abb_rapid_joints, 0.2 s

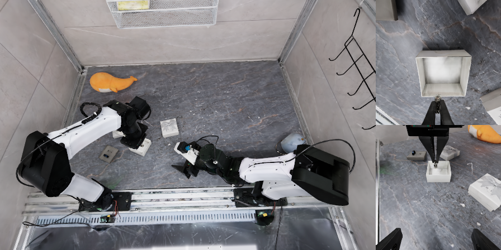R joints 65 73 15 32 0 1, 146 6 88, 38 81 -44, 90 -43 0, 83. L joints -31 88 59 -62 0 -95, 219 175 74, 0 0 -100, 90 -44 0, 7. Camera -122 -36 829, 49 1 -87, -3 -100 -2
T_ROB_R: MoveAbsJ [65.1,72.9,15.0,31.7,0.0,0.5], vmax, fine, tool0;
T_ROB_R: g_MoveTo 83.0;
T_ROB_L: MoveAbsJ [-30.9,87.6,59.0,-61.9,-0.3,-94.5], vmax, fine, tool0;
T_ROB_L: g_MoveTo 7.2;

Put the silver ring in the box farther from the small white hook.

T_ROB_R: g_MoveTo 85.1;
T_ROB_L: MoveAbsJ [-30.9,89.1,54.3,-56.3,-0.6,-94.3], vmax, fine, tool0;
T_ROB_L: g_MoveTo 0.0;
